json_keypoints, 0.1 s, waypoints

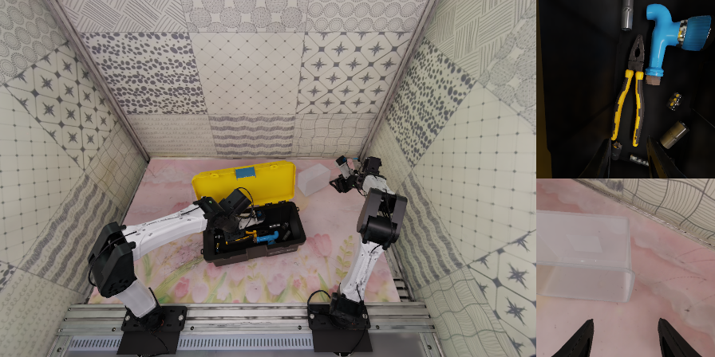R 527 -391 83, 63 41 -66, 57 -82 3, 59. L 267 34 115, 28 -19 -94, -93 -28 -22, 34. Camera -120 -70 884, 63 -1 -77, -1 -100 0
{"right": {"points": [451.3, -440.1, 162.2, 504.4, -358.0, 82.1, 549.3, -423.4, 84.2]}, "left": {"points": [233.3, 56.7, 228.2, 241.5, 26.5, 109.2, 292.0, 41.8, 121.1]}}

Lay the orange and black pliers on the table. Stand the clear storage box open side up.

{"right": {"points": [454.1, -443.8, 158.4, 504.2, -358.7, 79.8, 549.5, -422.7, 78.5]}, "left": {"points": [236.2, 55.1, 214.9, 241.6, 25.0, 95.8, 291.8, 39.4, 106.4]}}
